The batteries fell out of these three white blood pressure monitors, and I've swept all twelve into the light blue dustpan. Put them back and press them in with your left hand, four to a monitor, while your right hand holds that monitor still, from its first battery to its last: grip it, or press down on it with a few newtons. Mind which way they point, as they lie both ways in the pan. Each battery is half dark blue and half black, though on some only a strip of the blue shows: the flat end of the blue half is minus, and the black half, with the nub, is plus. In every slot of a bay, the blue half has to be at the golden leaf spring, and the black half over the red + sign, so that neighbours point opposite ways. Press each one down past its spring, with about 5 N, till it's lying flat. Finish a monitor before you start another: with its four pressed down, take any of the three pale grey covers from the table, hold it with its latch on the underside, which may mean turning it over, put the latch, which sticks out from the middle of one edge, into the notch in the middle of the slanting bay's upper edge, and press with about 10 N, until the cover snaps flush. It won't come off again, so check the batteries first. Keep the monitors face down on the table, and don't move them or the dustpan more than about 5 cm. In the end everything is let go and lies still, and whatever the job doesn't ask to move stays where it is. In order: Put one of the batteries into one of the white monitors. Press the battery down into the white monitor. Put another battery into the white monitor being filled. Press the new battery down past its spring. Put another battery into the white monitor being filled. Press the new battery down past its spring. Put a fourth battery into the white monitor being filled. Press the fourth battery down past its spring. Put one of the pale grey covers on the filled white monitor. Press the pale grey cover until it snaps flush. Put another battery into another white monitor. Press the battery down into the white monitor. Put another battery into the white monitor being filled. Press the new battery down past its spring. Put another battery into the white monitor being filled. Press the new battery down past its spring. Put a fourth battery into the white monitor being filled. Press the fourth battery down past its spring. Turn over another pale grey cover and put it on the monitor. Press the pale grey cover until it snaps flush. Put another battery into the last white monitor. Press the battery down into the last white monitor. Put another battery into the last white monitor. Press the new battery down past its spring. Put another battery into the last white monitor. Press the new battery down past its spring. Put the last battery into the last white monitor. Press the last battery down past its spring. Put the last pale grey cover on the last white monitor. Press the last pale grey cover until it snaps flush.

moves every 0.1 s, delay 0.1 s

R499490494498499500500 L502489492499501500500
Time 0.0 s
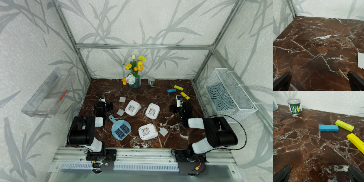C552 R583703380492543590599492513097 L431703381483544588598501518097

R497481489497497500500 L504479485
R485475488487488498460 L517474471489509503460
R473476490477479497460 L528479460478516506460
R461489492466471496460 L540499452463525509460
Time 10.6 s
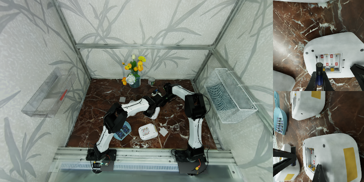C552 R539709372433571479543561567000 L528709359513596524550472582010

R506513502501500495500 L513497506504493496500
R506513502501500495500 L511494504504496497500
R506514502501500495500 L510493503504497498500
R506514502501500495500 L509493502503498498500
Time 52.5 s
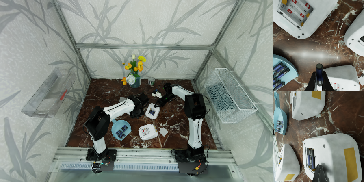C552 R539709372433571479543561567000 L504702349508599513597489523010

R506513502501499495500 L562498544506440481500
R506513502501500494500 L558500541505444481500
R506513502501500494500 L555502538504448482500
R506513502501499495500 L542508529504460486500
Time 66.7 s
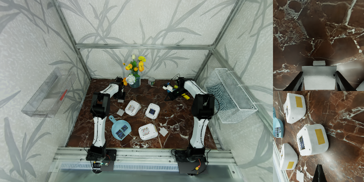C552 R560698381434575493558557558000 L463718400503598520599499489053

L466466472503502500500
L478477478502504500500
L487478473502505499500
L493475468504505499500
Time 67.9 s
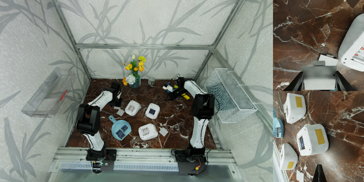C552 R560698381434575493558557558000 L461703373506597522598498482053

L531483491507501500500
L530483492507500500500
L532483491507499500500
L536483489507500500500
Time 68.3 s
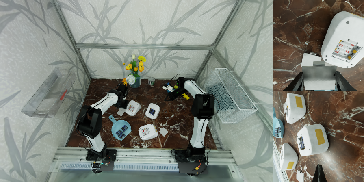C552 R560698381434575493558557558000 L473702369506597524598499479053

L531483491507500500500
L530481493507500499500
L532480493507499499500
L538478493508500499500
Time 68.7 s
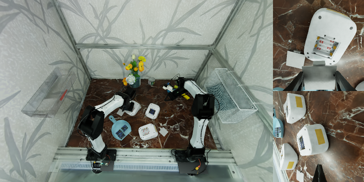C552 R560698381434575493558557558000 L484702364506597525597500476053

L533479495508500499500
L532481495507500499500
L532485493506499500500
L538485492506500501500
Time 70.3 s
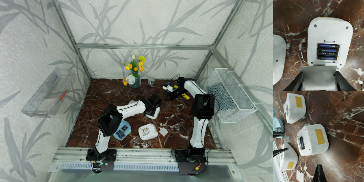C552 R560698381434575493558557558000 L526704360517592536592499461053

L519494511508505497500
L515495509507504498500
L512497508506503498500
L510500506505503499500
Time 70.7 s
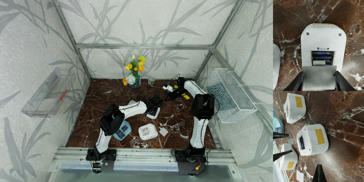C552 R560698381434575493558557558000 L530705362520590539591498458053

L509501505505503500500
L508502504505503500500
L507504503504502500500
L505502502504502501500
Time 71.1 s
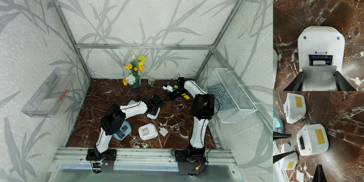C552 R560698381434575493558557558000 L532706363522589540591497458053

L504500501504502501500
L504498501504502501500
L503498501503502501500
L503497501503502501500
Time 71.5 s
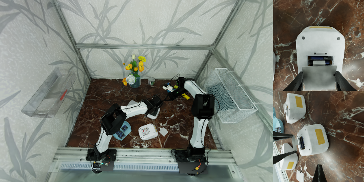C552 R560698381434575493558557558000 L532708363522589540590497457053

L503497501503502501500
L503497501503502501500
L503497501
L501498501
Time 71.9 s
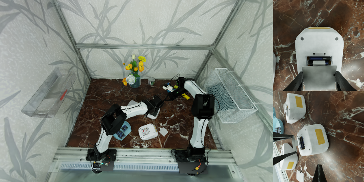C552 R560698381434575493558557558000 L533707363522589541590499456053

L501498502
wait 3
L501503504
L501506507501501501500
L501507507
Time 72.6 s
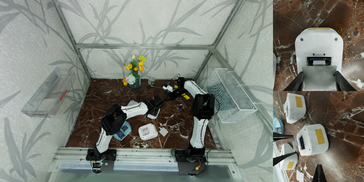C552 R560698381434575493558557558000 L533708363521588542589500455053

L502505506
L502501506
L502500506
L502500506
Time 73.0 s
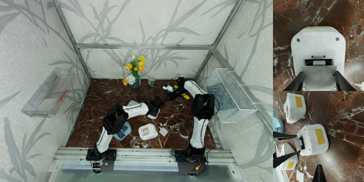C552 R560698381434575493558557558000 L533710363521589542589501454053

L501501506
L501502506
L501502506
L500502505
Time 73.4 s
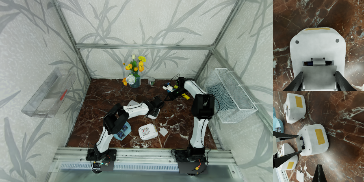C552 R560698381434575493558557558000 L534711364521588542589502454053

L500501504
L500501503
L500501503
L500501502
L500501502
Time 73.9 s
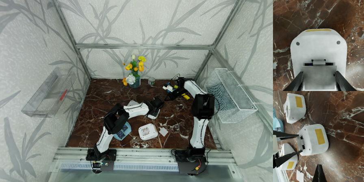C552 R560698381434575493558557558000 L534711365520588543589502454053

hold
hold
hold
hold
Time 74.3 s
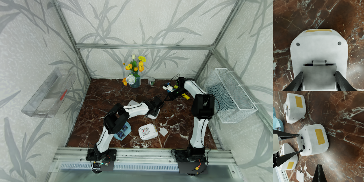C552 R560698381434575493558557558000 L534712365521588543589501454053

hold
hold
L500499500500499500519
L500499500500499500519
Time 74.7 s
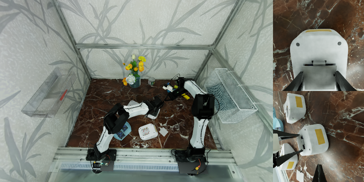C552 R560698381434575493558557558000 L534712365521588542589501454056

L500499500500499500513
hold
hold
hold
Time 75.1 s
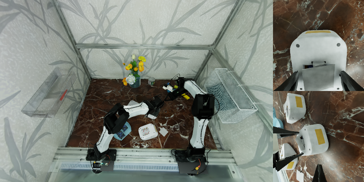C552 R560698381434575493558557558000 L534711365522588543589501454072

L495494490
L492487481
L491482480
L491475481
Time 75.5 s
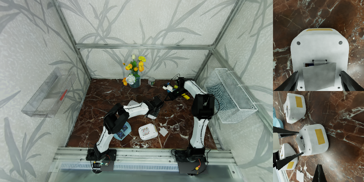C552 R560698381434575493558557558000 L533712364520589542589500455072

L495475488
L496481491
L495488493501501501460
L496491494501501501460
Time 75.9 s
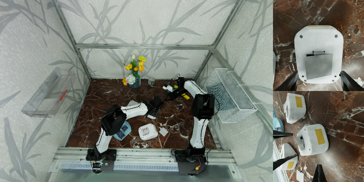C552 R560698381434575493558557558000 L532708362521589542589500455072

L497490494502501500469
L498489495502501500490
L498490495502501500495
L499493497
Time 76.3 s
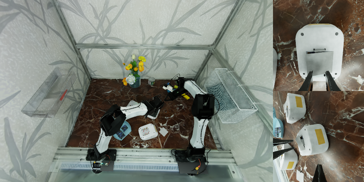C552 R560698381434575493558557558000 L531707361521589542589500455023

L498498498
L498502499
L500509502
L502514505
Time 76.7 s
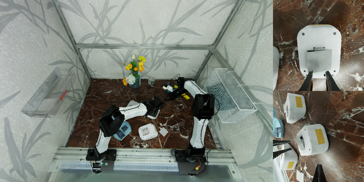C552 R560698381434575493558557558000 L531705360521588542589501455023

L503519506
L504523508
L506526508
L506529509
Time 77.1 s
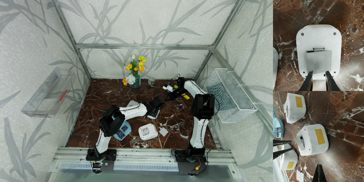C552 R560698381434575493558557558000 L532706360521588543589500455023

L505531509
L504531510
L503525509
L502520508
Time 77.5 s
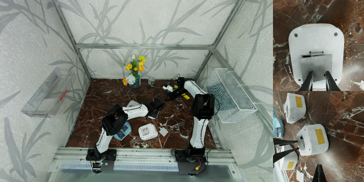C552 R560698381434575493558557558000 L533712361521588543589501454023

L500515507
L500515506
L500515506
L500515506
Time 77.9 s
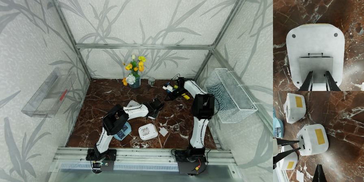C552 R560698381434575493558557558000 L533712362522588543589501454023

L499514506
L499510504
L499509504
L499509504
L499509503
L499509504
L499509503
L499509503
L499509504
L499509504
L499509504
R498494493 L498497501
R497487486499501499500 L496485498
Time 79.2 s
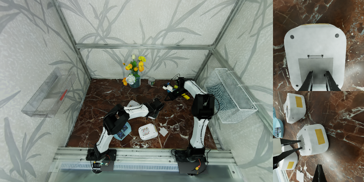C552 R560698381434575493558557558000 L534714362521588543589501454023

R488487467500502497500 L488469489498500501492
R479489453500503496500 L481453481497501503492
R470495441500503495500 L464454465493504505500
R467499444502504495500 L451461453491508507500
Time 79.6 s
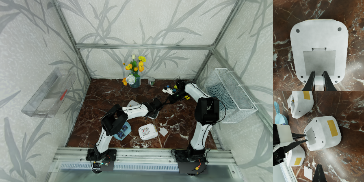C552 R556694368436576491560557556000 L530709360519589541589503454015

R468505448502506496500 L439478442487511510500
R469508450502508497500 L434492437484512513500
R468510452502510499500 L434498437483512513500
R467510452503511501500 L435499437483512511500
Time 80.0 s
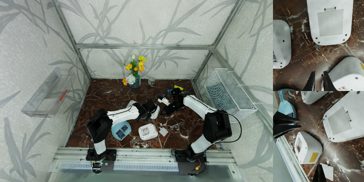C552 R545695345438578491562555556000 L513703345513594531584506446015

R467512457503511502500 L435499437483512510500
R466512462502512504500 L435500438482512509500
R468515480502511504500 L437502438482512508500
R470517495502511503500 L437505438481511508500
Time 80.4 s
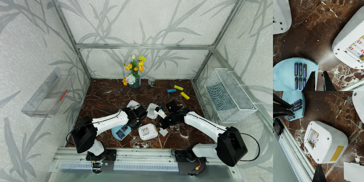C552 R535699323437578493563556554000 L493704328506599516577506437015

R479511510503510502500 L449516450484510507500
R487505515503508502500 L460526462487508505500
R493502514503506502500 L476529478491505503500
R495503511502504501500 L489525489494503500500
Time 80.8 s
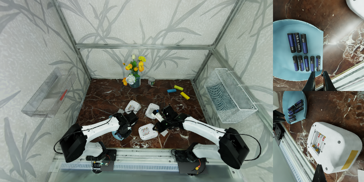C552 R530702322435576497565557550000 L476711315497600503571504430015

R497504508502503500500 L501514498498502497500
R497504507 L503509499498501497500
R498504506 L503504497498501497500
R499503503 L501501496498501498500
